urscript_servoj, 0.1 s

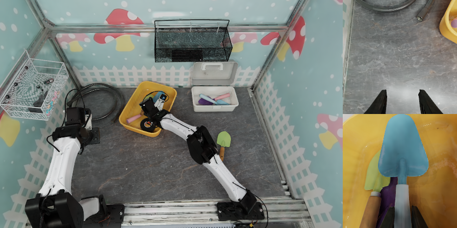R joints 44 155 134 -26 28 59, 536 88 41, 76 5 -65, -28 -87 -40, 23. L joints 9 71 61 -54 -1 2, 288 353 170, 42 8 -91, 14 -99 -2, 43. Camera -118 27 940, 57 -4 -82, -2 -100 3
servoj([0.7641, 2.7037, 2.3332, -0.4534, 0.4953, 1.0288]) # right
rq_move(191) # right
servoj([0.1506, 1.2475, 1.0678, -0.9415, -0.0100, 0.0393]) # left
rq_move(138) # left

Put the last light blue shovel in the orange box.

servoj([0.7684, 2.7222, 2.3559, -0.4536, 0.5236, 1.0318]) # right
rq_move(138) # right
rq_move(135) # left
